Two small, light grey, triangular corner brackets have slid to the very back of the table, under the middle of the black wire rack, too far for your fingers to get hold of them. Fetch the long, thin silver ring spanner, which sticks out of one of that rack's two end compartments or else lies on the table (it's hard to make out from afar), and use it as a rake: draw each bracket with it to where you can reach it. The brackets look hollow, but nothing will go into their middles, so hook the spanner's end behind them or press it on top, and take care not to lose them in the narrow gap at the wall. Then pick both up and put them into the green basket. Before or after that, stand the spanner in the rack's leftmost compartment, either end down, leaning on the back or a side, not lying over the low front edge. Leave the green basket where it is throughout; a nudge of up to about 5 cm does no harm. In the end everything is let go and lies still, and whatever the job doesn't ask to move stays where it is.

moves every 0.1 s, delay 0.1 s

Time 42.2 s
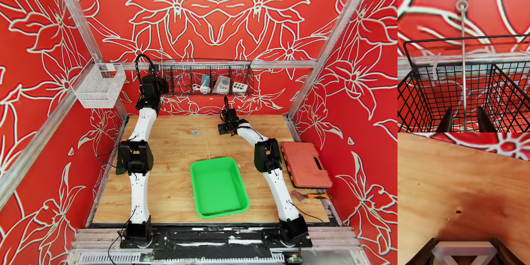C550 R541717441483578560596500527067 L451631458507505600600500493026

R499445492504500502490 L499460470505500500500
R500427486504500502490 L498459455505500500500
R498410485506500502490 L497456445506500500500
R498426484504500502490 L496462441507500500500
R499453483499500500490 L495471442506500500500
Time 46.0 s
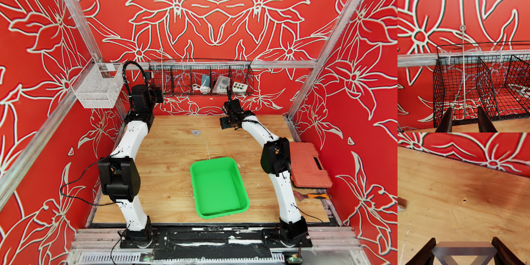C550 R542695430483580558596501528067 L449624428507506600600501493026

R485458446504484500490 L520496444506501499500
R480464438503480500490 L531525461498501500507
R478476434501478499490 L536554481490500500507
R479486433498477498490 L540572501481500501516
R479490431497477498490 L541582509476499502513
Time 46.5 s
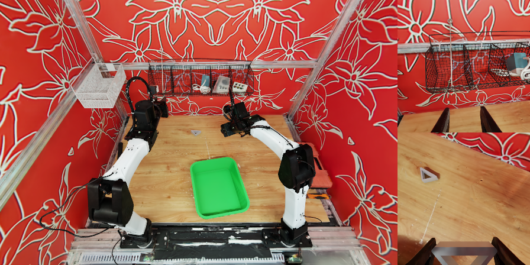C550 R538680405474579555589498545067 L458631410509509599600501490035

R477493430497478498490 L542581515473499502519
R476497427495480497490 L543585517471498502512
R472503427495481497490 L542582518470498502518
R470508429494483497490 L542577517471498502513
R468516429493485497490 L542577515471498502519
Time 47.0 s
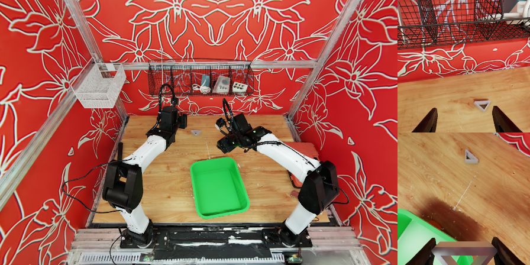C550 R528674376462580547575497566067 L476660414511541591599502488065

R466518431493487497490 L542580513470498502512
R470531441492491496490 L540584513470498502517
R474543451492494494490 L538586514469498503511
R485548470493498494490 L527576515474498503508
R490546484496500496490 L517565515478498503500
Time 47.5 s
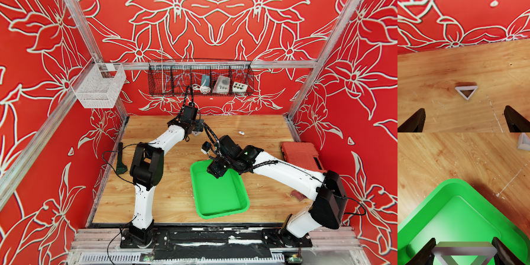C550 R514682349457585532560500580067 L492686423510567573599500487091

R493548497 L508554514482499502500
R494552503 L505545516485499501500
R494555506 L503535509488500501500
R493553506 L498530501490499501500
R492547506 L497525494492499501500
